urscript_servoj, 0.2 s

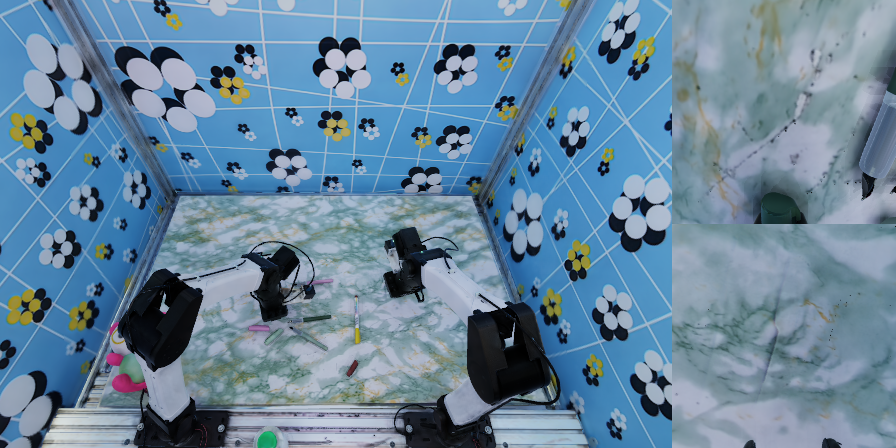R joints 16 92 61 -42 0 -3, 330 -217 76, 28 8 -96, 30 -95 1, 32. L joints -32 108 68 -48 0 39, 280 124 13, 0 -1 -100, -95 -30 0, 16. Camera -100 -45 895, 62 0 -78, 1 -100 0
servoj([0.2708, 1.6045, 1.0643, -0.7407, -0.0066, -0.0547]) # right
rq_move(172) # right
servoj([-0.5635, 1.8862, 1.1795, -0.8314, 0.0029, 0.6804]) # left
rq_move(213) # left

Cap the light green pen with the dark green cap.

servoj([0.3688, 1.5081, 0.9797, -0.7512, -0.0166, -0.0777]) # right
rq_move(169) # right
servoj([-0.5658, 1.8694, 1.2108, -0.8856, -0.0045, 0.6775]) # left
rq_move(255) # left
